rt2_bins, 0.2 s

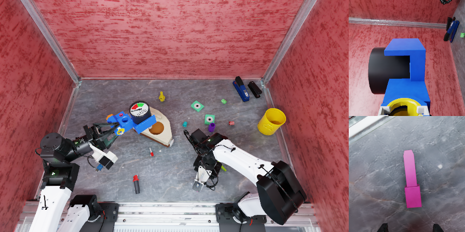R 147 -160 66, -18 6 -98, 47 88 -3, 36. L 229 163 331, 53 -85 1, -5 -4 -100, 36. Camera -83 -38 924, 52 1 -85, 1 -100 -1

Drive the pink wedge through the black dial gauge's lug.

0 128 128 128 128 128 128 163 128 128 128 128 128 128 255
